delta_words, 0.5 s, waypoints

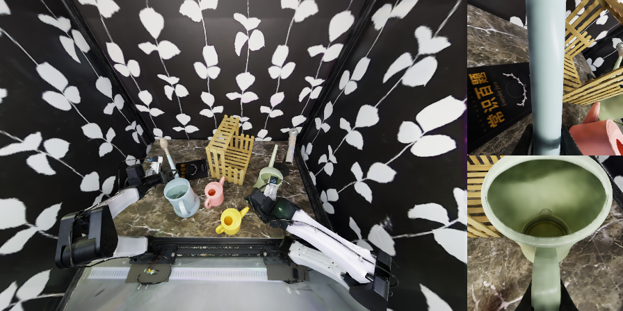R 163 625 269, 20 71 68, 95 2 -31, 18. L -322 657 422, 65 36 67, 70 -62 -34, 24. Camera 799, 1 77 64, 100 -1 0

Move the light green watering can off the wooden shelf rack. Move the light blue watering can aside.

R right 4 near 2 tipright 1 close 18 L left 5 down 4 away 5 ccw 1 tipright 1 close 24
